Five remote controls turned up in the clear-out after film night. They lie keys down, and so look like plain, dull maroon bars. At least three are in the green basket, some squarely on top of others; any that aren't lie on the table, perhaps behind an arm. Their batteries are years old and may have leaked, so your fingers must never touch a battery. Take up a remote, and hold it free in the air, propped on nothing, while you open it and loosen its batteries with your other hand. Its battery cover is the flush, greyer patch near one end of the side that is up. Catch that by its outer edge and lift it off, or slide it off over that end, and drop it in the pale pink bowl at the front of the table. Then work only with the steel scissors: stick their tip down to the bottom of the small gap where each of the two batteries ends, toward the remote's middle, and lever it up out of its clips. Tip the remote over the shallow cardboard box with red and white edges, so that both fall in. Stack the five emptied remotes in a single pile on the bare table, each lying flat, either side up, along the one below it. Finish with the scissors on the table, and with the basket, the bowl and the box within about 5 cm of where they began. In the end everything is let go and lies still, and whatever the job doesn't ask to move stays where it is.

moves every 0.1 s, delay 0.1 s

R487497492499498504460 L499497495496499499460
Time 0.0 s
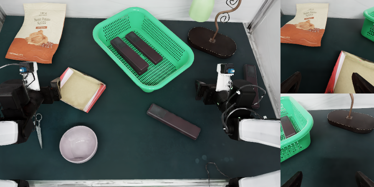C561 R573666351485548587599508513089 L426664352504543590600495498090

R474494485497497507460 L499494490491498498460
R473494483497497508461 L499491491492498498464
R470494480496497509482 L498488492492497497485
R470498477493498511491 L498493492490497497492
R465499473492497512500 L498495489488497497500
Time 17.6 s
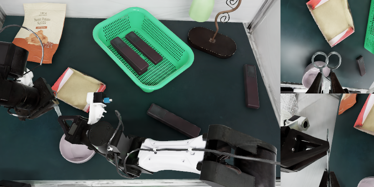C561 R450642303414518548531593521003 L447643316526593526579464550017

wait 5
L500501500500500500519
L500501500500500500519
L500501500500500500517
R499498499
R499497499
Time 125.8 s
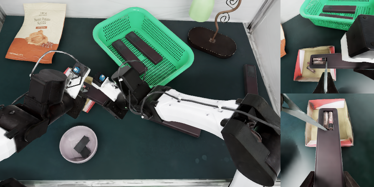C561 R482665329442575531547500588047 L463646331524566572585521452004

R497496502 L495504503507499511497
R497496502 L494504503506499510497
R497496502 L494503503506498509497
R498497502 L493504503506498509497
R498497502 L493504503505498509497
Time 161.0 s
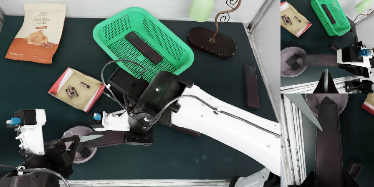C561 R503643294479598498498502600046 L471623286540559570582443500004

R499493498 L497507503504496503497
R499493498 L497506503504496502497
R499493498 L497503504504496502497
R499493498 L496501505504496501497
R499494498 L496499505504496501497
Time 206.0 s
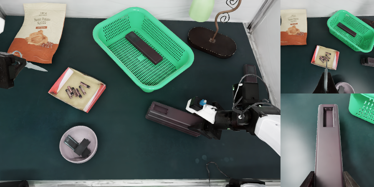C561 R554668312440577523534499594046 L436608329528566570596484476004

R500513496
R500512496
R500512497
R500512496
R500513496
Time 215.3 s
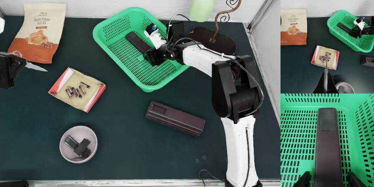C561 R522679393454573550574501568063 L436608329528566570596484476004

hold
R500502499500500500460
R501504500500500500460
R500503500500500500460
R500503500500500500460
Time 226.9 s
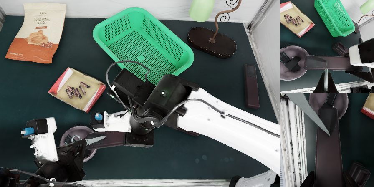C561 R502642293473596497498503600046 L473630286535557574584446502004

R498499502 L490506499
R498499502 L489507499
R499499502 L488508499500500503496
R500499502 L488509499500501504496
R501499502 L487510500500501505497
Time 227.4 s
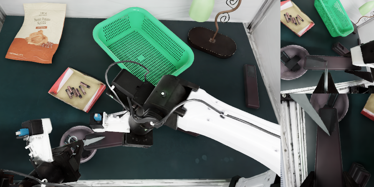C561 R501642293472596497498503600046 L472630285537556574582443502004

R501499502 L485511500500500505496
R502499502 L485512500500500506496
R502499502 L484513500500500507496
R502500502 L485513500500501508496
R502500501 L486512500500501509496
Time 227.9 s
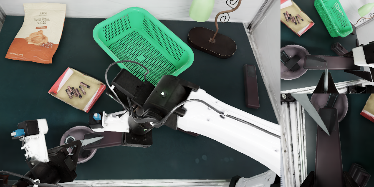C561 R500642293471596497498502600046 L470631285539555574580440503004

R502500501 L487512500500501510496
R503500500 L487512500500501510496
R503500501 L487512500500501510496
R503500500 L487512500500501510496
R502500500 L488511500500501509496
R502500499 L488511500500501509496
R502500500 L488511500500501509496
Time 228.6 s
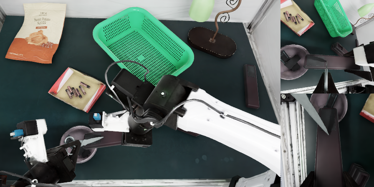C561 R500642293471596497498502600046 L470631285539555574579439503004

R502500500 L489511500500501509496
R502500499 L489510500500501509496
R502500499 L489510500500501509496
R501500498 L489509500500500509496
R501499498 L490509500500500508496
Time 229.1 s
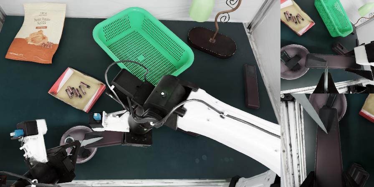C561 R501642293472596498498501600046 L470631285539555574580440502004

R501499498 L490509500500500508496
R501499498 L490508500501500508496
R501499498 L490508500501500508496
R500499498 L491508501501500507497
L491507502501499507497
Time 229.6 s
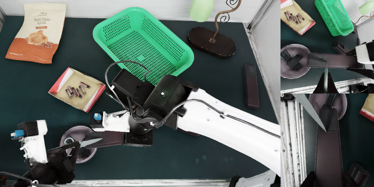C561 R501642293472596498498501600046 L469632285539556573581441502004

L492505502501499506497
L492504502501499505497
R502500499 L495500504502498503496
R504501499 L495499503502498502496
R504501499 L495499503502499502496
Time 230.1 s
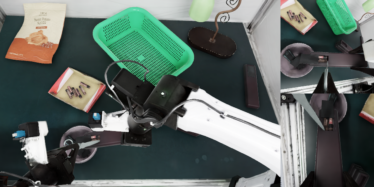C561 R500642293471596498498502600046 L468634284538558572583444502004

R504501499 L499492503502499502496
R504501499 L502486503502499502496
R504501499 L500481503
R504501499 L498478503
R505502499 L496482503502499497496
R506503500500501497490 L496487503502499496496
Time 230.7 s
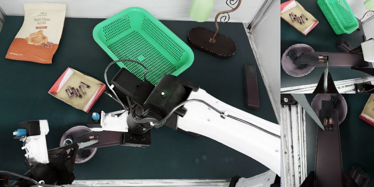C561 R499641293469595497497502600046 L468632284535561571586449502004

R508505500500501496490 L499494503502499496496
R508504500500501496490 L501499503502498496496
R508504500500501496490 L502501503503498496496
R507504500500501497490 L502502504503498496496
R505503500 L496502503502499497496
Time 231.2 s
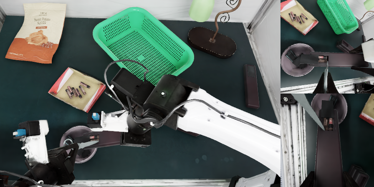C561 R500641293470595497497502600046 L469633284536560572585447502004

R503503500 L490503503502499498496
R502502500 L486503502
R502502500 L483504502
R502502500 L482505502502499503496
R502501500 L481506502502499504496
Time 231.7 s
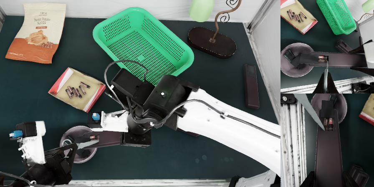C561 R499641293470595497497502600046 L467634284539558572582442502004

R503501500 L481507503502499505496
R503501500 L479508503502498506497
R503501501 L478509503503498507496
R504501501 L477509503503499508497
R504501501 L477509504503498509496
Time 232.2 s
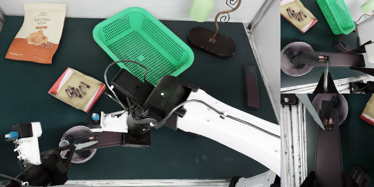C561 R499641292469595496497503600046 L466634284542557571579439502004

R504501502 L479508504503498509496
R505501502 L480509504503498510496
R505501502 L480508504503499510496
R505501502501501497490 L481508504503499511496
R505501502501501497490 L481508504503499511496
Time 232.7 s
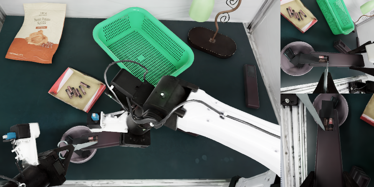C561 R499641292468595496496503600046 L465634283542556571578438502004

R506501502501501497490 L481508504503499511497
R506501502501501497490 L481508504503499511496
R506501502501501497490 L489505505503499511497
R506501502501501497490 L497501505503499511496
R506501502501501497490 L505496505503499511496
R505501501 L511492505503499510496
R503500500 L512490505503499506496
L512487504502499502496
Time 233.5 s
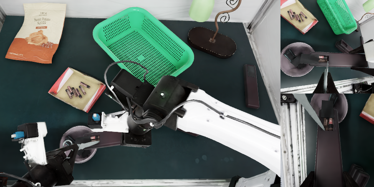C561 R500642293471596497497502600046 L468634284537559572583445502004

L508485504
R497498500 L505482504502499498496
R496498501 L501478504502499496497
R496498501 L499475504503499496496
R496499501 L497472505503499495496
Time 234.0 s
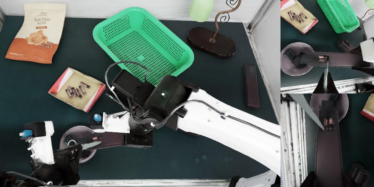C561 R501642292472596497497502600046 L470633284534562571587450502004

R497500501 L496470505503498494496
R498500501 L496471505504498494496
R498500501 L497471506504498492497
R496500498 L502471506504497488496
R495500497 L505472506504497486496
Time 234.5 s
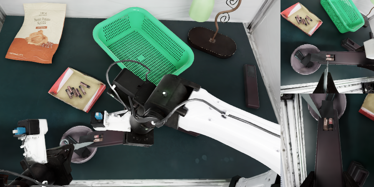C561 R502642293473596498499501600046 L465632283529565570591458501004

R496500497 L507476506504497485496
R496500498 L508478506504497484496
R497500499 L509481506504497484496
R497500499 L510482506504497485496
R497501498 L511481506504497485496
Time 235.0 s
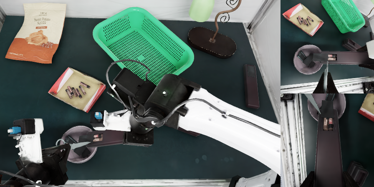C561 R502641294472596499499501600046 L463632283529565570591458501004

R498501499 L512479506504497485496
R498501499 L512478506504497485497
R498501499 L512478506504497485497
L512478506505497485496
L512479506504497485496
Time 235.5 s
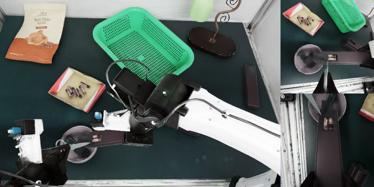C561 R501641293472596498499502600046 L463632283530565570590457501004

L511481506504497488497
L510484504503498490496
L508488503502498493496
L505492501501499495496
L503497500
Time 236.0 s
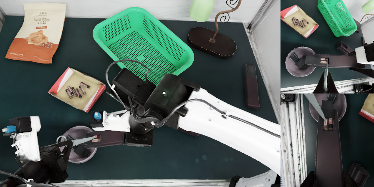C561 R501641293471596498498502600046 L466628285535559573585448502004

hold
hold
hold
hold
hold
L494508500500500499497
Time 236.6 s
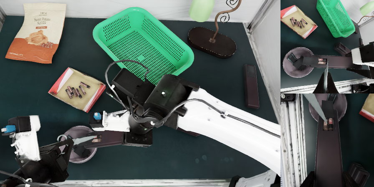C561 R501642293472596498498502600046 L466627285536558573584446502004

L487514500500500497497
L486520500
L488523500
L497522500
L502520500
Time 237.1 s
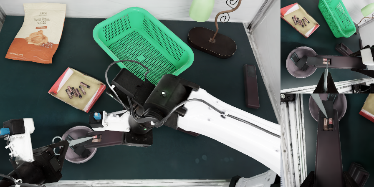C561 R501642293472596498498502600046 L463631285537557573582443502004

L504516501
L505514501
L503511500
L501509500
L498509500
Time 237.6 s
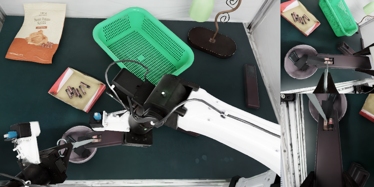C561 R501642293472596498498502600046 L464635285537557573582443502004

L496509500
L493511500
L491511500
L490512500500501503497
L489512500500501504496
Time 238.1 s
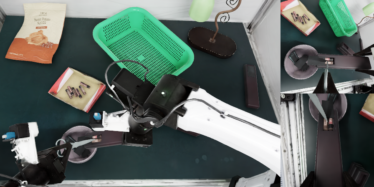C561 R501642293472596498498502600046 L463636285539556573580441503004

L488514500500501505497
L487514500500501505497
L487514500500501505497
L487514499500501506497
L490513499500501506497
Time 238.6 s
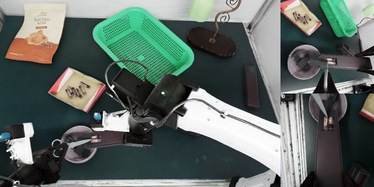C561 R501642293472596498498502600046 L460637285540555573579439503004

L492512500500501506497
L494510500500501505497
L495510500500501504497
L496510499500501505497
L496510499500501504497
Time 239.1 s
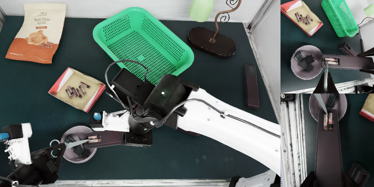C561 R501642293472596498498502600046 L459638285539556573580441502004

L497507499500501504497
L498505499500501503496
L499504499
L500503499
L499503499
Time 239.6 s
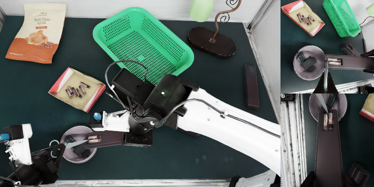C561 R501642293472596498498502600046 L458640285538556574582443502004

L499503499
L499503499
L499503499
L499502499
L499502499
L499502500
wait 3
L499497499
L497493499
L495487499
L493481500
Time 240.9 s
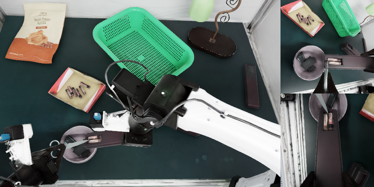C561 R501642293472596498498502600046 L458639285538556574582443501004

L498476500
R504501501 L504473500
R505502500 L519470501
R504501500 L532466501500499495497
R504501499 L531470501500499493497
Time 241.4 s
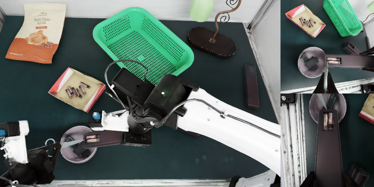C561 R500641293471596498498502600046 L458634285534560572587450501004

R502494501 L521462504501499491497
R500487502 L508452508501498490497
R497484506500501501490 L501449514501499491497
R495488509500502502490 L498455517502500495497
R496497510499503501490 L499467517502504499497
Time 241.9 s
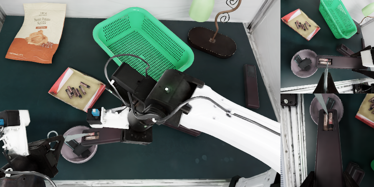C561 R500637294470595499498500600046 L462624286534560572586448502004

R497502510499504502490 L504468515503508499497
R495502510499505503490 L508466516504510497497
R493500511500505504490 L510465516505511496497
R490500514500506505490 L510465517506511495497
R488499515500506506490 L511465519507511495497
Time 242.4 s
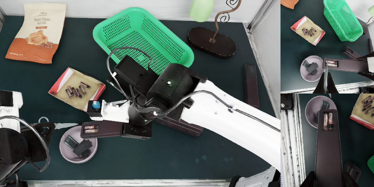C561 R499635297468595501503500600046 L456619293529566570590457503004

R486501518500506507490 L512467522507511496497
R484502519501506508490 L513468524508512497497
R482504522501507509490 L512470528509513498497
R481506523501508509490 L511470532510514499497
R479512527501509511490 L509471539512515501497
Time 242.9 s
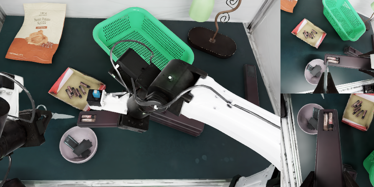C561 R497635303462592506510497599046 L454618300529570565593463498004

R477518531501510512490 L509472546514518502497
R476525534501512513490 L508475551515519504497
R474527536501513514490 L507476554516520506497
R475524533502512514490 L509474550518519505497
R474525533503512516490 L508477551519519506497
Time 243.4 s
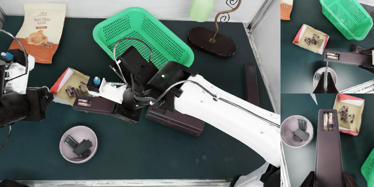C561 R492642314454588514523497597046 L451622313531575558595472485004

R474526534504513518490 L507483552519519508497
R477524531503512516490 L506480547520516507497
R478525530504513517490 L509486547520516508497
R478524529505514518490 L512489546520517509497
R482518524505512516490 L510488540519513507497
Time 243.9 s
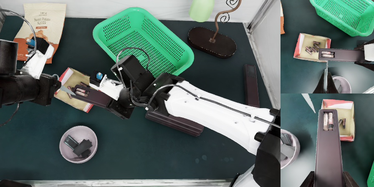C561 R487652322447582522536499593046 L452628324534577554593483466004

R484517522505509513490 L508494534517509505497
R486514520505507511490 L506496528516506502497
R488514518505505509490 L505499526514504501497
R492516516503504507490 L505498526513502500497
R494515514503504506490 L505494526513501499497
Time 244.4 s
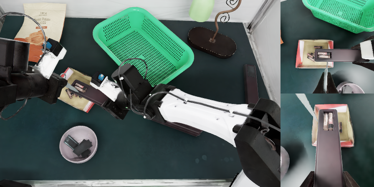C561 R482661327440575529545500589046 L454636330534577554588494453004

R495511511503503505490 L504489525513500498497
R496507508502503505490 L504487522512500498497
R497504507502502504490 L506487520512499498497
R498504506502502504490 L507489518511499498497
R498505505502502503490 L506490517511499498497
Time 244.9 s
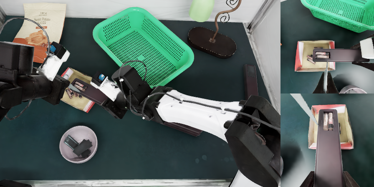C561 R481663329439573531546500589046 L454639332534577555587496451004

R498505505501502503490 L506489518511498497497
R498503504501501503490 L505485518511498497497
R498500504 L504481519511498497497
R499499503 L504479519511498497497
R499499501 L504479519511498497497
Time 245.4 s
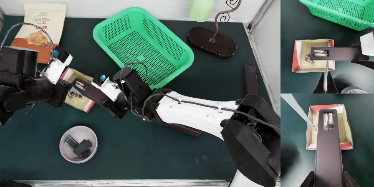C561 R481664330438571533548501588046 L455642332534577554587496450004

R499500500 L503479518510498497497
L503480518510498497497
R500502498 L503481517510498497497
R500501498 L503482515509498498497
R500501497 L503483514508498498497
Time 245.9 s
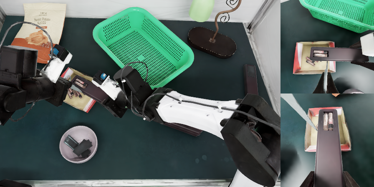C561 R481664331438570534549500587046 L455641333534575557587497451004

R500502496 L502485511507499498497
R499501495 L501488509505499498497
R499501495 L501494504
R500501497
R500501498 L499505496
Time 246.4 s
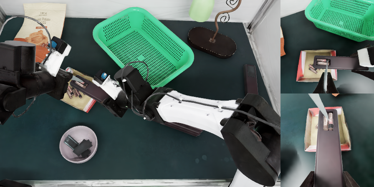C561 R481664331437570534548501587046 L456636338535569564588499452004

L499505495497500501497
L499505496497500501497
L499505496497500501497
L499504496
L499503497
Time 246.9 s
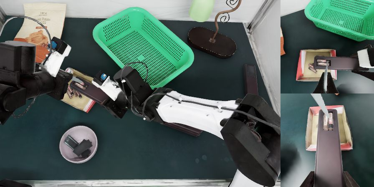C561 R481664330438571533548502588046 L456637337535569563588499452004

L499502498
hold
hold
hold
hold
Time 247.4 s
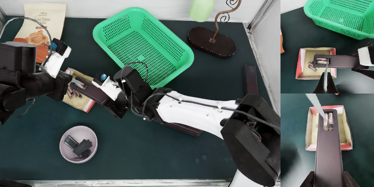C561 R481664330438571533548501588046 L456637336535571562588498452004

L502504502
L503507502501501501497
L504510503
L504510503
L502514502
L502516501
L501515500
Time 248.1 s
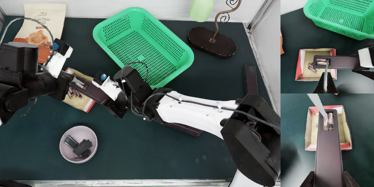C561 R481664330438571533548501588046 L456638337535570562588499452004

L501514500
L502512501
L502511501
L501510501
L501509500
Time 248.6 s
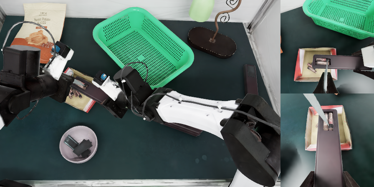C561 R481664330438571533548501588046 L456640337534570562588499452004

L501508500
L501508499
L501509499
L501508499
L501504500
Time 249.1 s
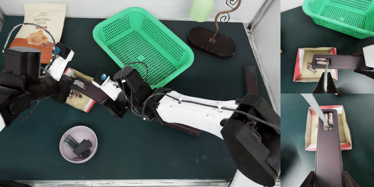C561 R481664330438571533548501588046 L457642337535570562588499452004

L501502500
R499498500
R499498500
R498498500
R499498500
R499498500
R498498500
R499498500
R499498500
R498498500
R498498500
R499498500
R499498500
R499498500
R499498500
R499498500
R499498500
R499498500 L501500498
R499498500 L503498497
R498498500 L505498496
R498498500 L506498496
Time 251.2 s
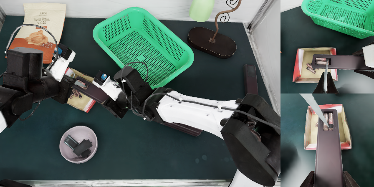C561 R482665330439572533549501587046 L457642337534570562588500452004

R498498500 L507498495
R498498500 L507498494
R498498500 L507498494
R498498500 L508498493
R497497501 L508498493
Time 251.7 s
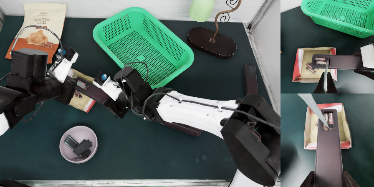C561 R482665330439572533549501587046 L458643337532571563588503452004

R497497501 L509499493
R497497501 L507501492499501497497
R497497501 L505503491499501497497
R497497501 L504502491499502497497
R497497501 L505502492498502497497
